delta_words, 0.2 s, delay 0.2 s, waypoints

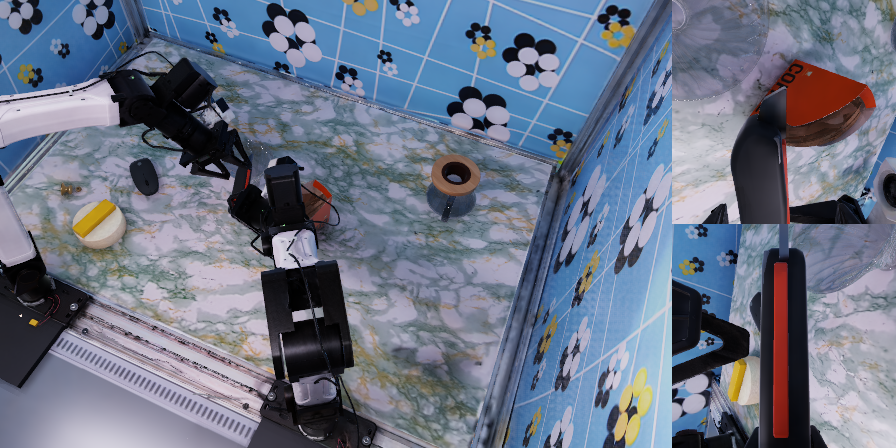R -189 871 594, -65 48 59, 57 82 -4, 20. L -193 835 650, 59 81 -6, 81 -59 -5, 56. Camera 1011, 0 85 53, 100 0 0

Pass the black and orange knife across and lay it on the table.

R right 0 tipaway 0 close 12 L right 3 down 24 away 1 tipaway 1 ccw 1 tipleft 2 open 1
